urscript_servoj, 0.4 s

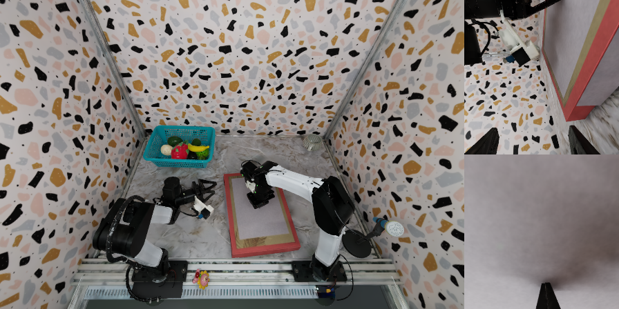R joints 41 108 79 -65 0 15, 247 -89 61, -5 -4 -100, 43 -90 1, 0. L joints -10 88 19 51 53 104, 294 116 125, 43 -89 -17, -7 16 -98, 65. Camera -136 54 862, 65 -2 -76, 0 -100 2
servoj([0.7100, 1.8818, 1.3745, -1.1305, -0.0064, 0.2666]) # right
rq_move(255) # right
servoj([-0.1709, 1.5361, 0.3384, 0.8913, 0.9294, 1.8136]) # left
rq_move(98) # left

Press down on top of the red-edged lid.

servoj([0.6761, 1.7054, 1.4504, -1.2466, -0.0047, 0.2246]) # right
rq_move(158) # right
rq_move(95) # left
